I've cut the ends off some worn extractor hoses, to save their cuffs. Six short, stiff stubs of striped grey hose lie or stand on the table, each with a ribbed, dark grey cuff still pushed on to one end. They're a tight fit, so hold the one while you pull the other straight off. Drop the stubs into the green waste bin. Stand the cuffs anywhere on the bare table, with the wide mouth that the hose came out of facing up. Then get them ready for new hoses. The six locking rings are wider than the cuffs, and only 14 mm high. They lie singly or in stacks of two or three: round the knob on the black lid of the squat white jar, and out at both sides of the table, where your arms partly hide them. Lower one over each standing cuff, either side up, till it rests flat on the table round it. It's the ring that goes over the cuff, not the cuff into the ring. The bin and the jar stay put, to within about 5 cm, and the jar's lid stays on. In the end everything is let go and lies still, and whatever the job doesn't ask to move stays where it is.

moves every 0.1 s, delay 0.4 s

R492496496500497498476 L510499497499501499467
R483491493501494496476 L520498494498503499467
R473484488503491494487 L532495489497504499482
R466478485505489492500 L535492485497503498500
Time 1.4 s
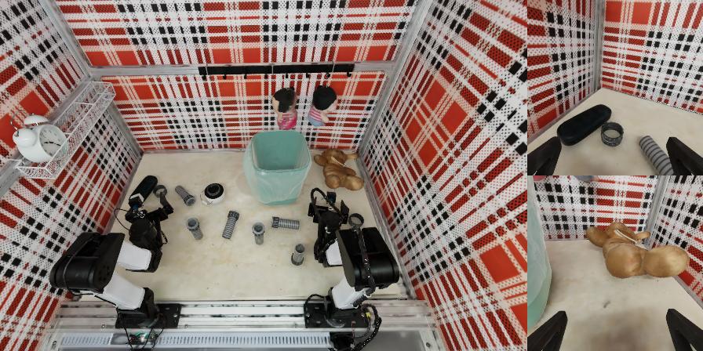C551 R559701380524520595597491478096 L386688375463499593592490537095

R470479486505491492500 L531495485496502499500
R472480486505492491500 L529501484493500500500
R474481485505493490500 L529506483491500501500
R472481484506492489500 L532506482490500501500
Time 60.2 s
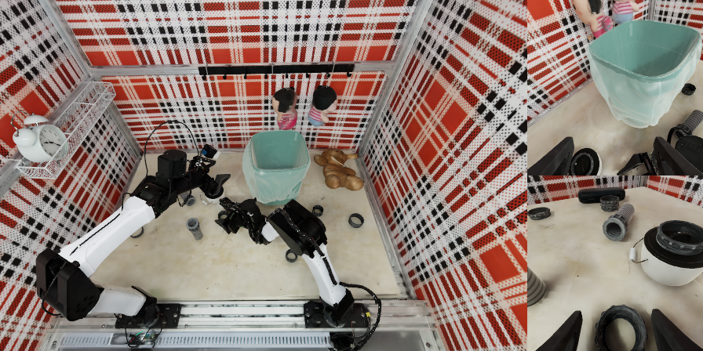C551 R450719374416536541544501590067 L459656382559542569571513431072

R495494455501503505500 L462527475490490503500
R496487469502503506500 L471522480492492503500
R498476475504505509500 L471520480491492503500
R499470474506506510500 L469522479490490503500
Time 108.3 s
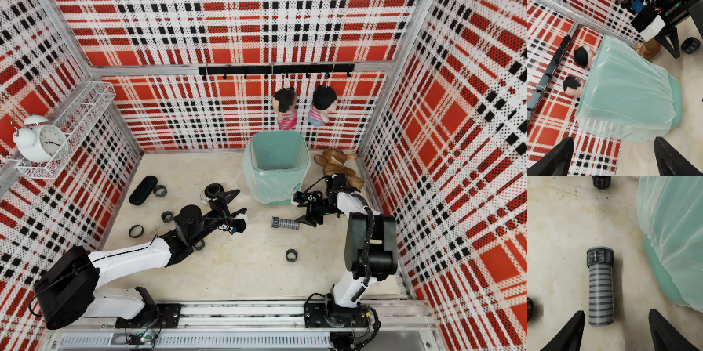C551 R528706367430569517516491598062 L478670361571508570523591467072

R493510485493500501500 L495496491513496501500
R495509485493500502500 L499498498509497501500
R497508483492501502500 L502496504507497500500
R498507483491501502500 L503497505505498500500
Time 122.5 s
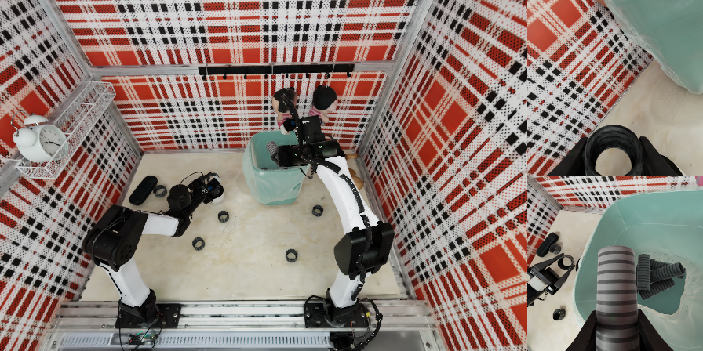C551 R507654395448566554585534540035 L444690402544511589566564460044

R506486521509505500528 L472520513487494487490
R505486516508504500528 L472522513486494486490
R505486514507503501525 L476519512488495488490
R504487512506503501500 L473521513487494487490
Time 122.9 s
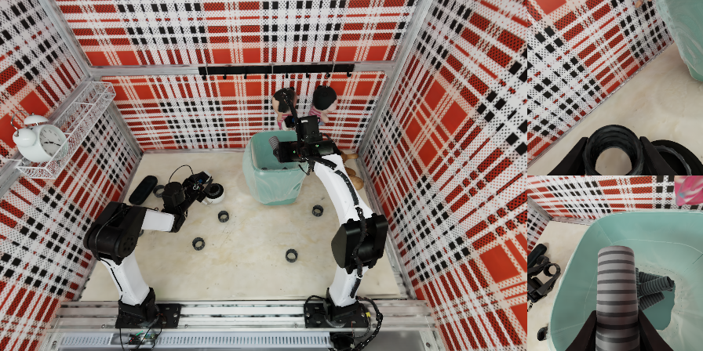C551 R509656403452564561588530537035 L435694407539515591576550459044

R504488511506503500500 L472522514486494486490
R504488510505503500500 L476520512487495488490
R511488505504503500518 L473523512487495487490
R518489498502503500518 L473526512486494486490
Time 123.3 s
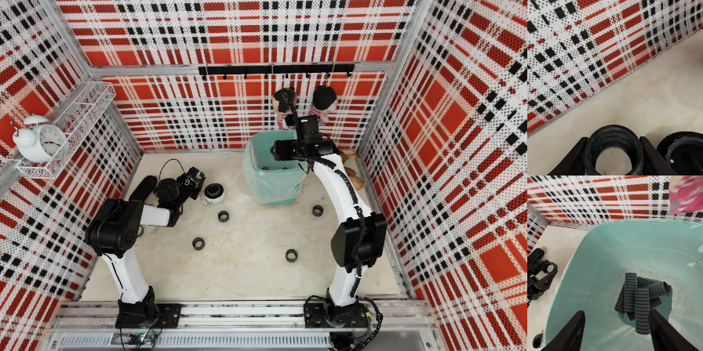C551 R509656405453562563588529537062 L425699412534521592585535461044

R518494494501502500510 L478524510487495488490
R524492485499502500500 L480525508488495489490
R528489475498501500500 L484524505489496489490
R529486470497500500500 L486523505491497490490
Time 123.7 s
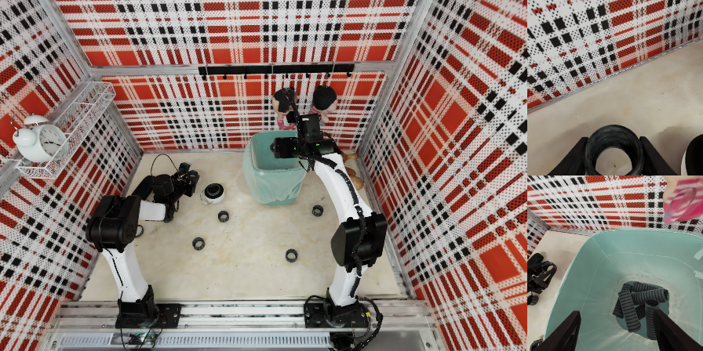C551 R511654407455560566589528536075 L417704417530527591591520464044

R532489466496500499500 L490524502493497493490
R532495464495500499500 L494523499495498495490
R534502462493500499500 L498522498497499497490
R522505468493499499500 L499515498
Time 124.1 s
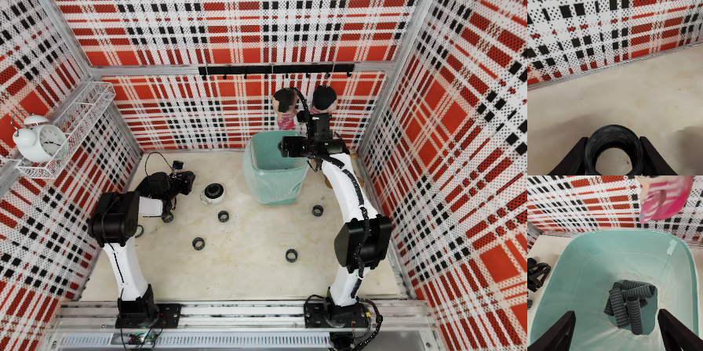C551 R520653407458561568591529530080 L410710421528534590595507468044

R520509469493499499500 L499509499
R522514469493499499500 L499504500
R528518465492500499500 L499505500
R522512471494500499500 L499505499
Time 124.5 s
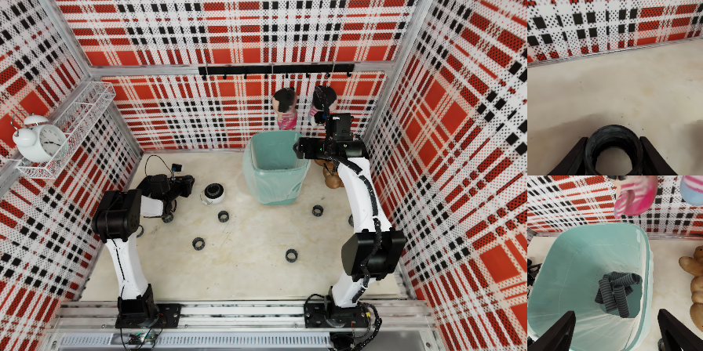C551 R533650400462562568593529524080 L408718421527539588596500471044

R519514472495500499500 L499504499
R518518473494500499500 L499502499
R522524470493501499500 L499502499
R518517476495501499500 L499503499
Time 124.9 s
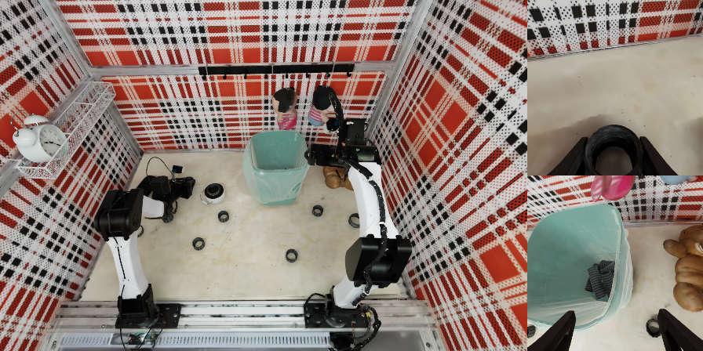C551 R543654395466567566594529518080 L408720421527539588596499471044

R516519476495501498500 L499503499501501500525
R516521477495501498500 L499502498501501500525
R521527475494503497500 L499501499502501500523
R516519480496502498500 L499501499
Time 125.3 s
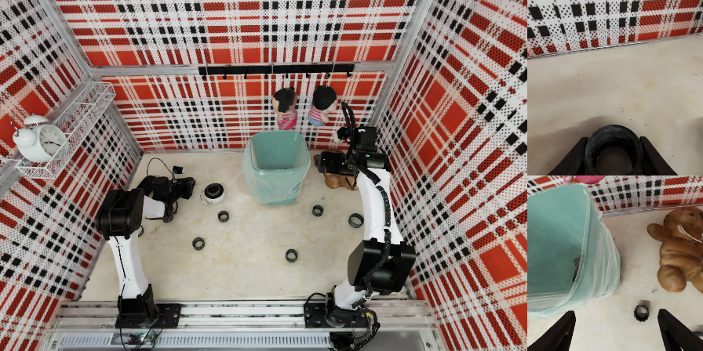C551 R551660390470571563595529512080 L408721422527538588596499471044

R516520482496502497500 L498502499
R517522483496503496500 L498502498
R520526482495504495500 L498501498
R524530481494506494500 L499493496
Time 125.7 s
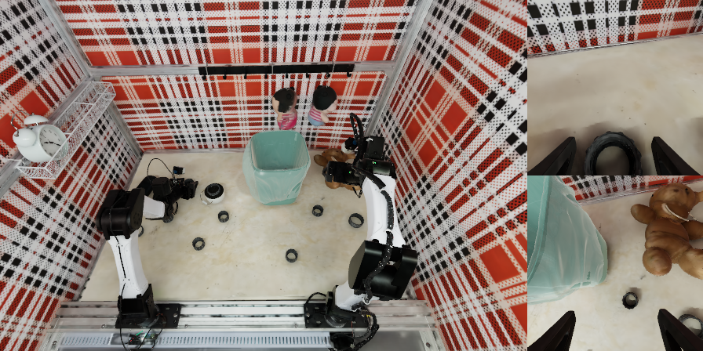C551 R559668385474576560596528505080 L408721422528538588596499470068

R524530482494506494500 L499486493
R519524484495505494500 L499483492
R519523485494505494500 L502468490497500500512
R519524486494505494500 L505453489496500501512
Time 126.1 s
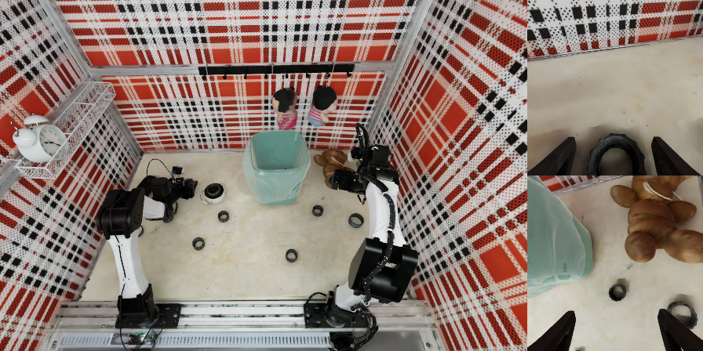C551 R565677382479580556596526498080 L408721422528536589595499470068

R516523486494504495500 L506454489496500501507
R515527485492505496500 L516461485491500502500
R514528486492505496500 L525475482484499503500
R514529487492504496500 L529484481481499503500
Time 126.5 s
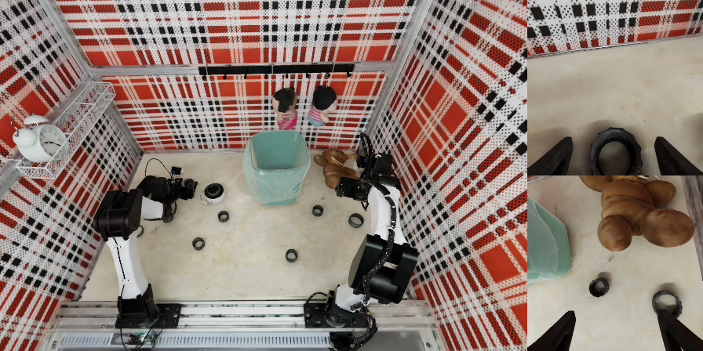C551 R572684379487584553597521489080 L407718420528538588595498470077

R515532486490505497500 L533481481479499505500
R516533486489506496500 L531481479477497506500
R511527488491505497500 L520487481480496505500
R510527486491505497500 L521493477478497506500
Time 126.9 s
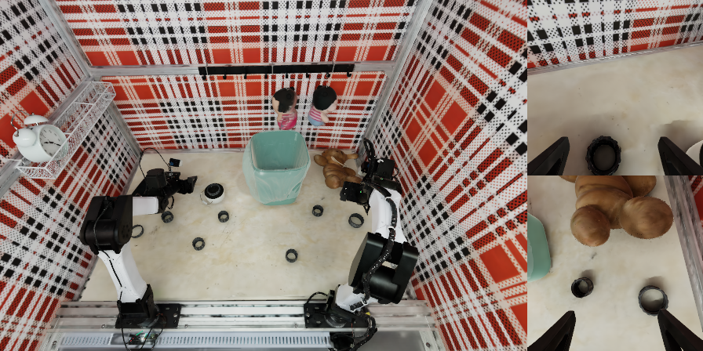C551 R578690376495586550597516483080 L412706417529544585595498469080

R512528486490506497500 L520499474475497508500
R513531485489508497500 L522500473472497510500
R513533485488508498500 L525500473471498511500
R510532484488508498500 L523512470468498512500
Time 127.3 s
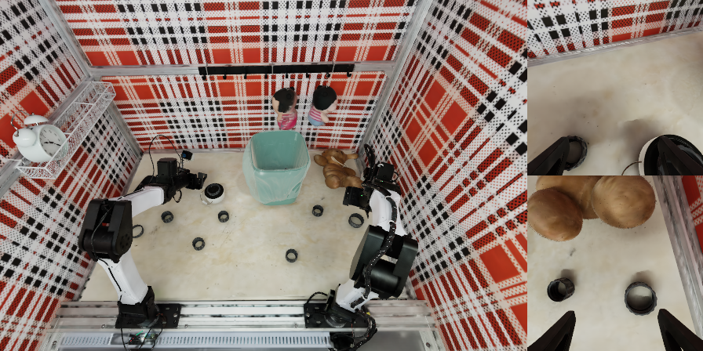C551 R583697375501590544597511477080 L424701414529558576594496467080

R509530485489507498500 L518525466464498514500
R505529485490507499500 L512532463463498516500
R503528486490506499500 L509530462464498517500
R500527487492505500500 L502531466471498515500
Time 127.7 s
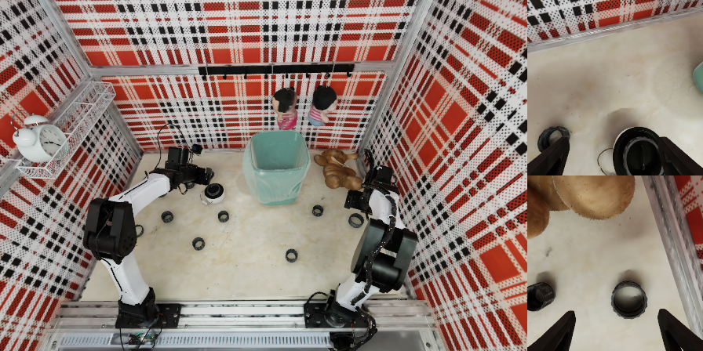C551 R587704374507592538595506470080 L433695412526572564594495467080

R498524488493503500500 L496531469477498513500
R497520488494502501500 L491527472483498510500
R496518489495501501500 L491521479489499508500
R496518489495501501500 L493514486494499506500
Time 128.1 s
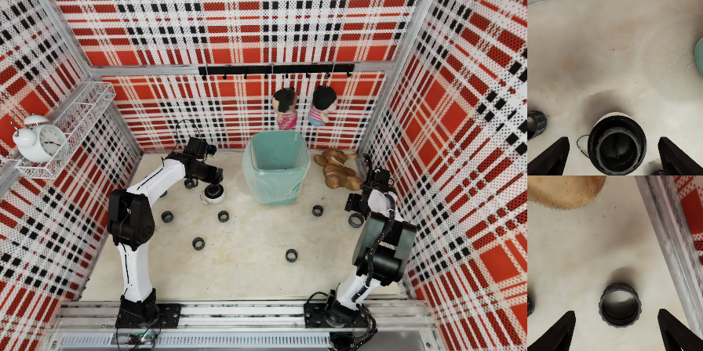C551 R590711373511594531593501463080 L441701409518589541594496467080

R495518488495500501500 L494513488495499505500
R495516488495500502500 L495513488495499505500
R495516488495500502500 L495510490496499505500
R494517489495500502500 L496508491496499504500
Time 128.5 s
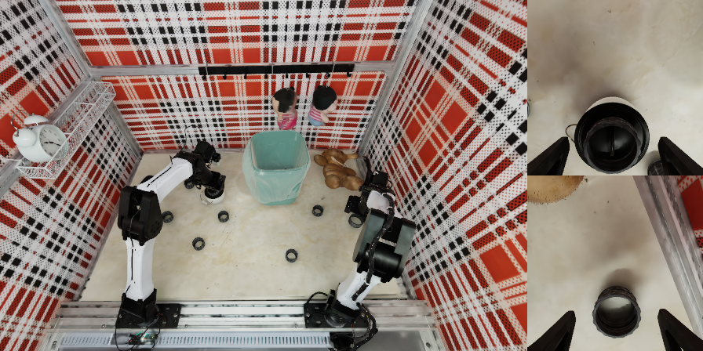C551 R591714373512595530592500461080 L441709404512595529595497468080

R493518489495499502500 L496508490496500504500
R493518488495500502500 L496508489496500504500
R494517488495500502500 L496508489496500504500
R494514488496500501500 L496506490496500504500
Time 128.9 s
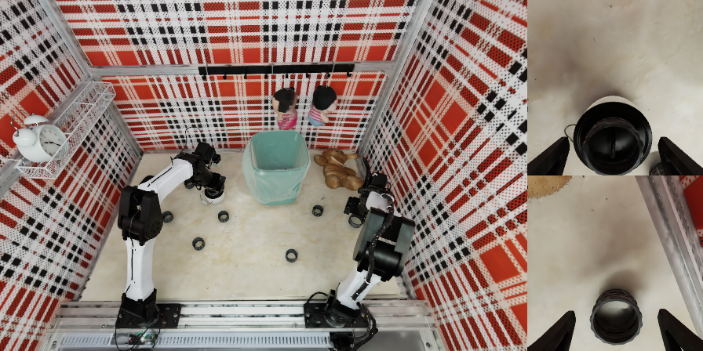C551 R591717373512595530592500461080 L441710404512595529595498469080

R494512488495499501500 L498503493497500503500
R494510488495500502500 L499501494
R495509488495500502500 L499501496
R494509488495500502500
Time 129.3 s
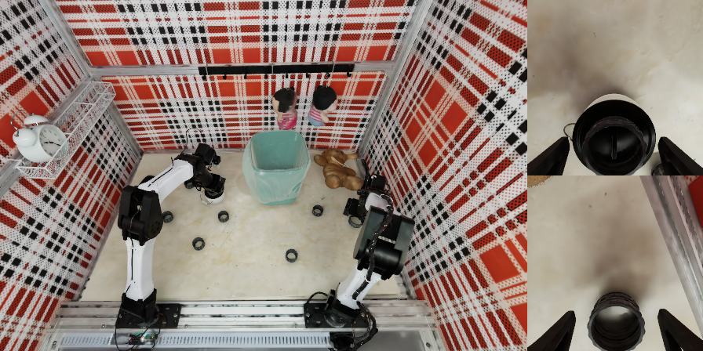C551 R591719373512595530592500461080 L440712403510596527595499469080

R494509489495499502500
R494508489495499502500
R496506490496500501500
R496504493497500501500
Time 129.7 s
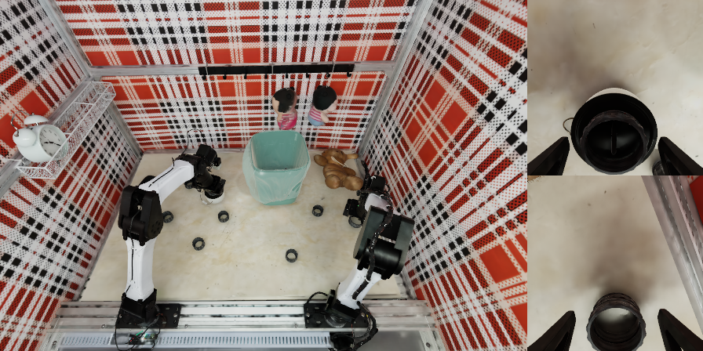C551 R591720372512595529592500461080 L439713401508596525595500469080

R498502495
hold
hold
hold
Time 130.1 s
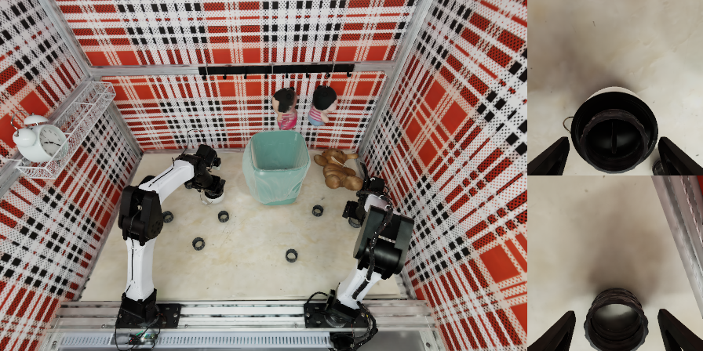C551 R590722370511596527592500461080 L439713401508597525595500469080

hold
R499497499
R498495498
R498495498
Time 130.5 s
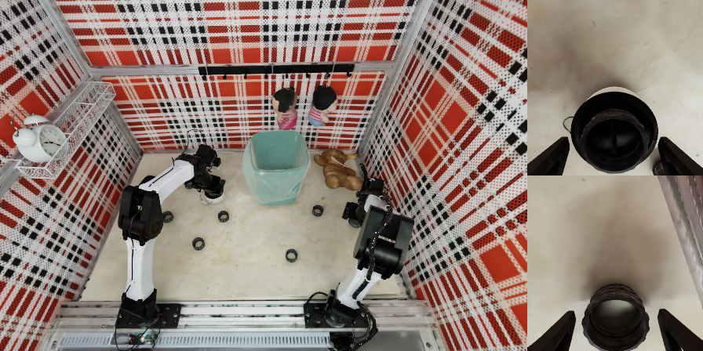C551 R590722369511596525592500461080 L439713401508597525595500469080

R498494500
R499494501
R499493502
R499493502
R499493502
R500493503
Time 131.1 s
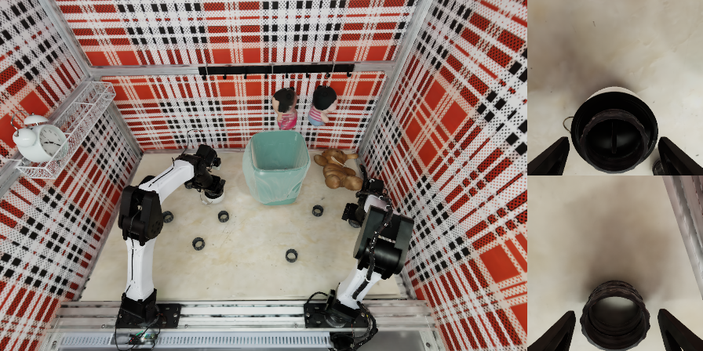C551 R590723368510597524592500461080 L439713401508597525595500469080

R500494502
R500496502
R500498501
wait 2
R500500501500500500460 L501499501501500500460
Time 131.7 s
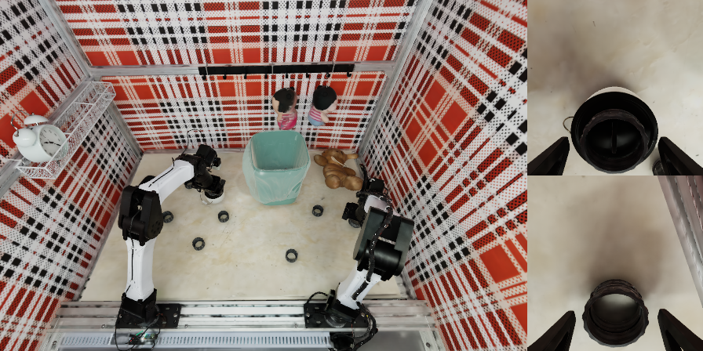C551 R590721368511596525592500460080 L439713401508597525595500469080

R500499501500500500460 L500499501500500500460
R500499501500500500460 L500499501500500500460
R500499501500500500460 L500500501500500500460
R500499501501500500460 L501500500500500500460
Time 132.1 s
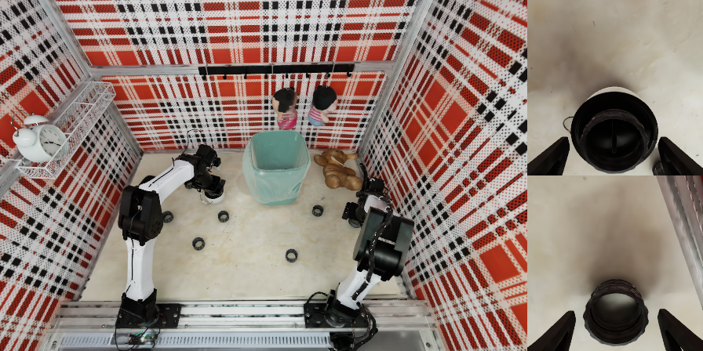C551 R589721368511596525592500461071 L439713401508597525595500469071

R500499501501500500460 L500499501500500500460
R501491501 L500495501
R500483501 L500490501
R493474502502497499490 L501481501
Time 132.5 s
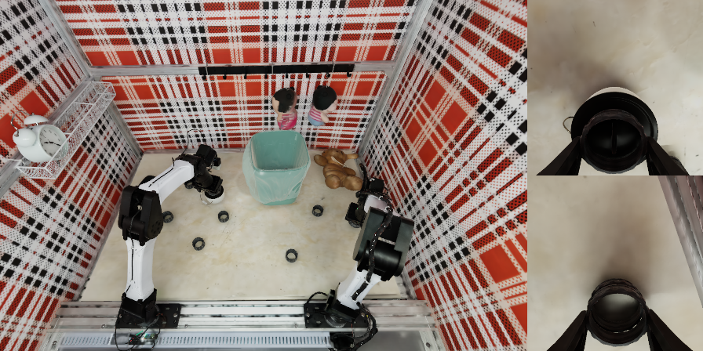C551 R589721368511596525592500461055 L439713401508597525595500469055

R487467505503495499490 L500473500
R473475507504492499490 L500466499
R464487507504491499490 L499462496
R461498508503491500490 L504473483499503500490
R463505507501492500490 L508486469499505501490
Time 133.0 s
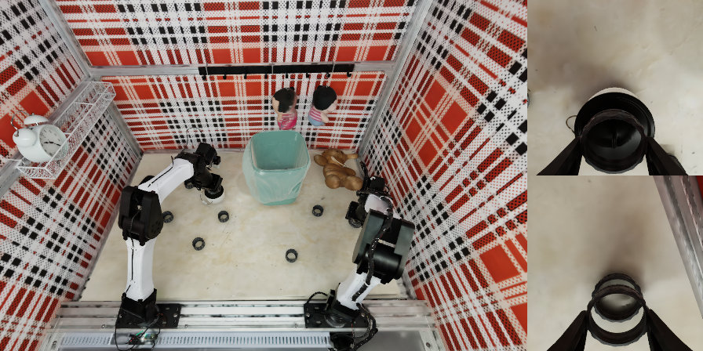C551 R588717368511596526592500462055 L440709402508596526595500469055

R469505510501493500490 L512501458498507501490
R472502512502493499490 L516495461502507499490
R475501513502493499490 L517488472507506497490
R478500513502493499490 L515488479510505496490
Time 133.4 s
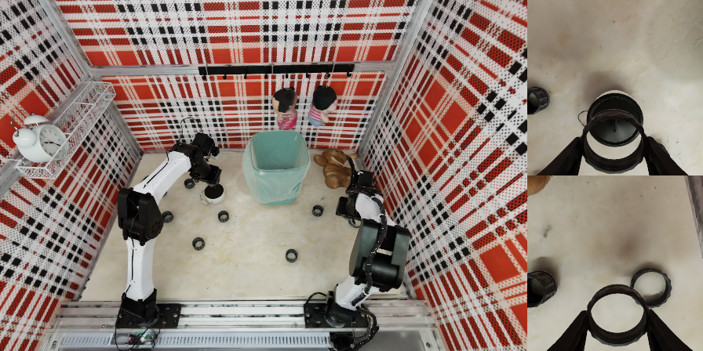C551 R574711371508595531597501474055 L440702400508596525595500468055

R480499514502493499490 L513491482509504496490
R482497516502493499490 L513494482508504496490
R483496518502493499490 L513494485508504496490
R484498517501493499490 L512495486508504496490
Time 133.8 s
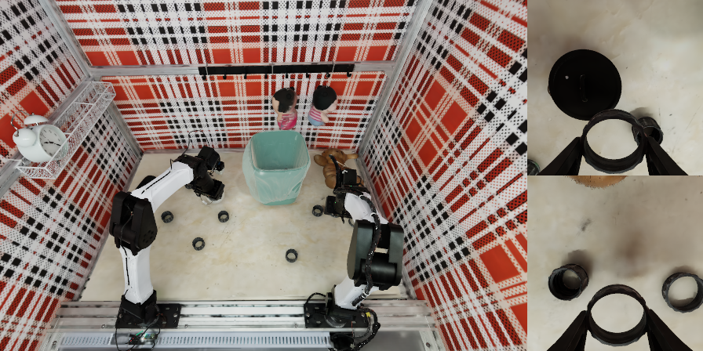C551 R564711374505594533599501483055 L445705387509597521592500461055

R485502514499493499490 L511494488508503497490
R486504511499493499490 L510494489508503496490
R488508509499492499490 L509495491508503497490
R491512508499492499490 L508496492507503497490
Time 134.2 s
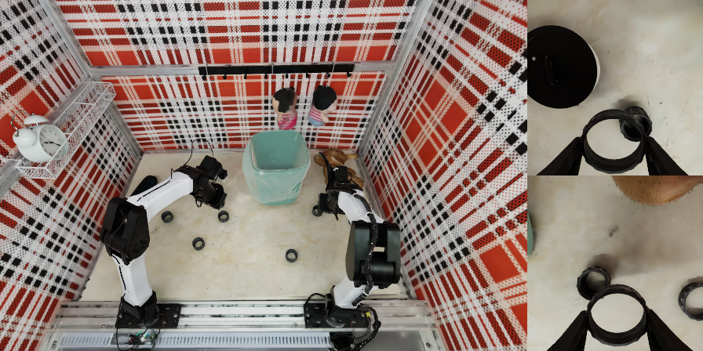C551 R558708378503593536600501491055 L447709379511597523590500457055

R495512508499494499490 L506492498507502497490
R497514508499495499490 L505493500507502497490
R498515507500497500490 L504493501507502497490
R498515506 L503493500506502497490
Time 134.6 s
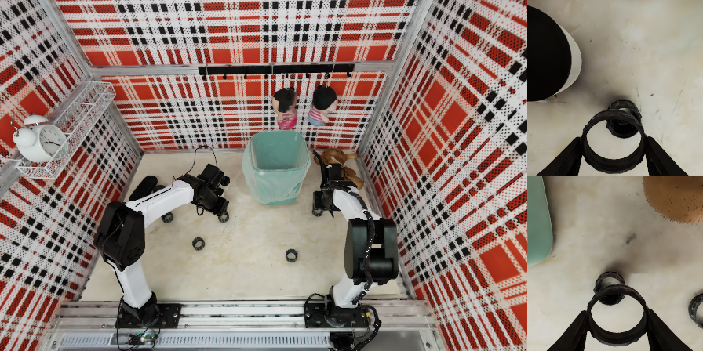C551 R554708379501593536600500496055 L450712375513596524589500454055

R499515505 L503494501505502498490
R499517502 L503494502505501498490
R499518502498498500490 L503495501505501498490
R499517501498498500490 L503497500504501498490
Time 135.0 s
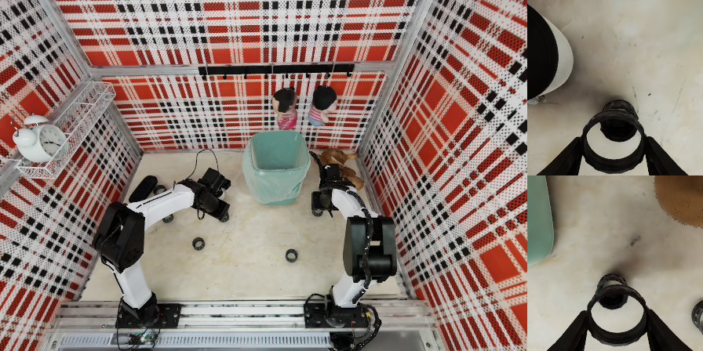C551 R553710380501593537600500499055 L450715374514596525588500453055

R499515501498498500490 L502497500504501499490
R499513501498498500490 L503494501504501499490
R499513501498498500490 L502493501504501499490
R499513501498498500490 L502493500503501499490
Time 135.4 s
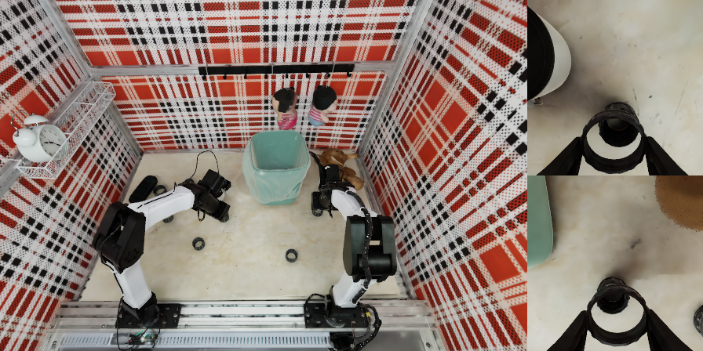C551 R553711381501593537600500499055 L450716374515595527588500453055

R499511500 L501493500503501499490
R499506500 L501493500503501499490
L501493500503501499490
L501493500503501499490
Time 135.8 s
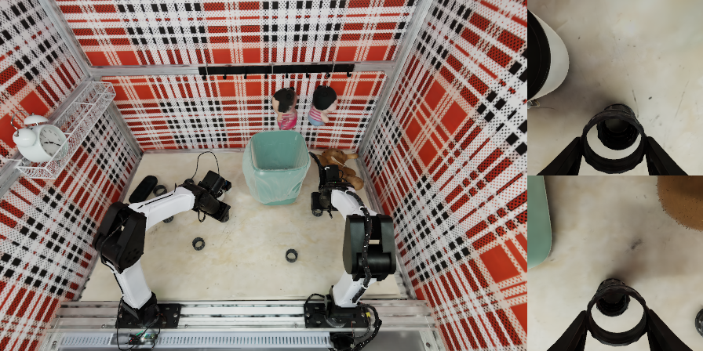C551 R553713381501593537600499499055 L451716374515595528588500453055

L501492500
L501493501
L500496501
hold
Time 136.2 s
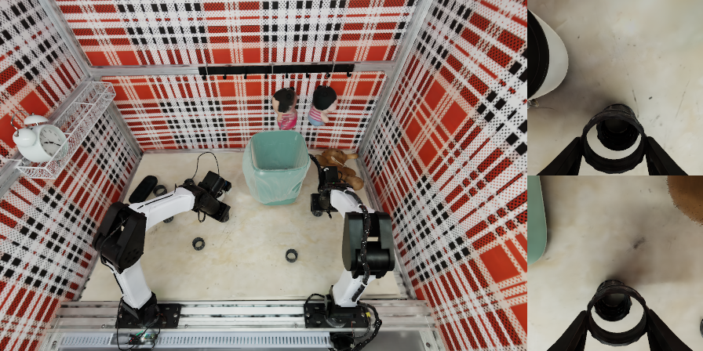C551 R553714381500593536600499501055 L451716374515595528588500453055

L499502500
L499502500
hold
hold
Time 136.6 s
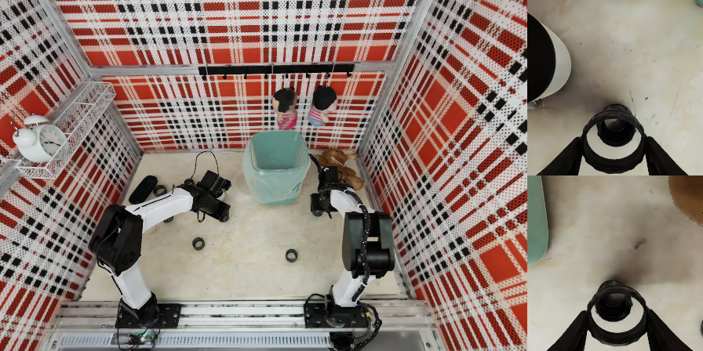C551 R553714381500593536600500501055 L451714374517594530588500452055

R498501499499499500490 L501502499
R496502499 L503503499499501500490
R496504499 L503506498
R497506498498499500490 L502509498498501501490
R499508498497499500490 L501511498497501502490
R500509497497500500490 L501513498496500502490
R500509497497500500490 L500516497496500502490
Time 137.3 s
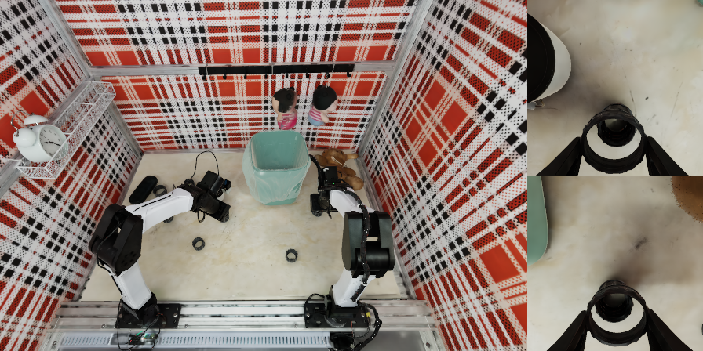C551 R552715381500594535600500502055 L451714374516594530588500452055

R500508498497500500490 L500518497495500503490
R500509497497500500490 L499520497495500503490
R500509497497500500490 L499521497494500503490
R500506498 L499518497495500502490
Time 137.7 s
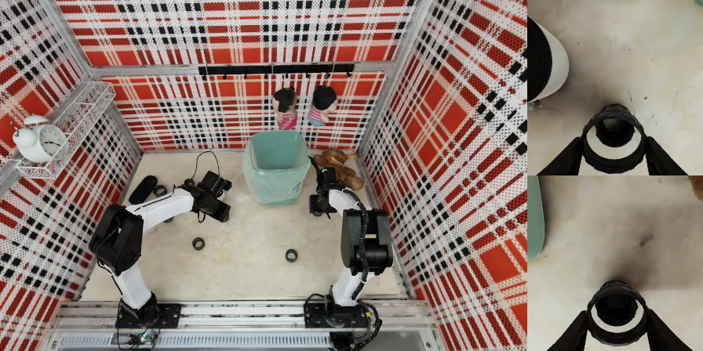C551 R552717380500594533600500502055 L452715374516594530587500451055

R500506499498500500490 L500517498495500502490
R500508500 L500517499496500502490
R500510500 L500519499496500502490
R500509501499500500490 L501520500496500502490
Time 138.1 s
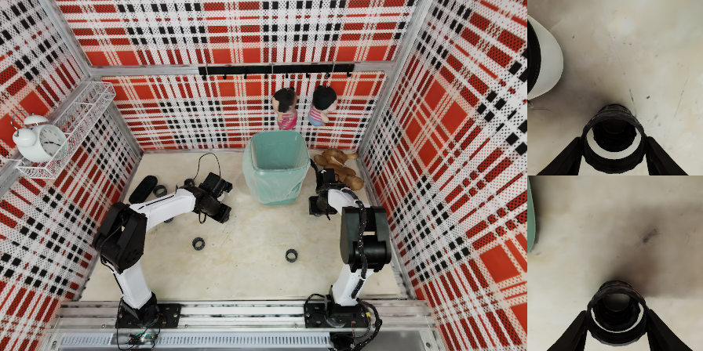C551 R552720380500595530600500502055 L451718373515595527587501451055

R500509502 L501519500496500502490
R500507501499500500490 L501517500496500501490
R500505500 L501514500497500501490
L501510500
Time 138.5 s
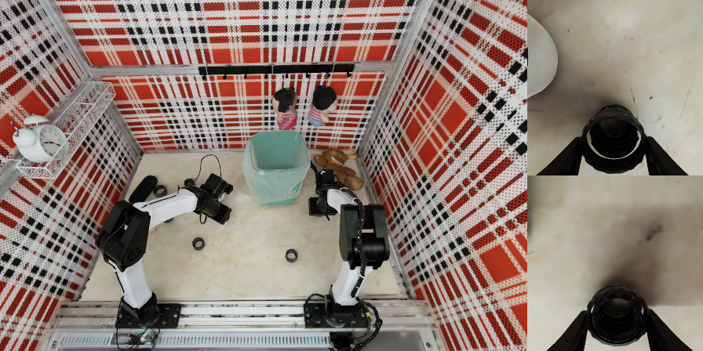C551 R552723380500596528600500502055 L451721373514596526587501451055

L501510500
L500510499
L500510499
L500509499
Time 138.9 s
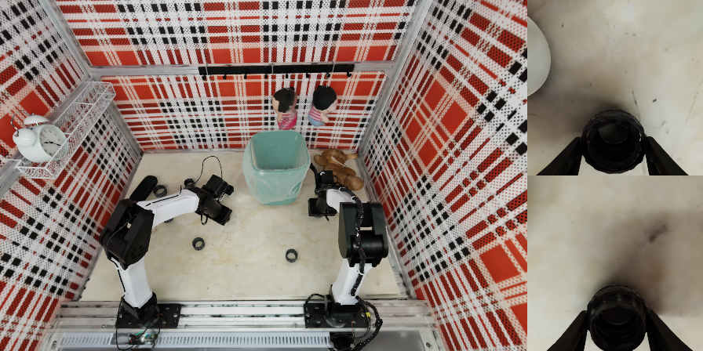C551 R552724380500596527600500502055 L452722374513596525587501451055

L500505499
hold
hold
hold
